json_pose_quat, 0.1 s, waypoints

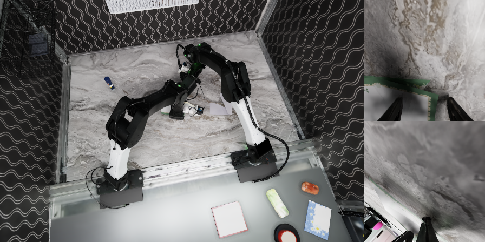R 408 -51 10, -28 49 -82, 4 -85 -52, 0. L 281 -5 18, 9 -4 -99, -94 34 -10, 60. Camera -111 50 889, 37 -7 -93, -18 -98 0
{"right": {"position": [0.408, -0.051, 0.010], "rotation": [0.267, -0.953, -0.059, 0.131], "gripper": 0.000}, "left": {"position": [0.281, -0.005, 0.018], "rotation": [0.026, -0.573, 0.818, -0.043], "gripper": 0.060}}

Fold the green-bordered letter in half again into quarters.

{"right": {"position": [0.406, -0.050, -0.005], "rotation": [0.265, -0.953, -0.058, 0.139]}, "left": {"position": [0.280, -0.004, 0.006], "rotation": [0.026, -0.573, 0.818, -0.029]}}
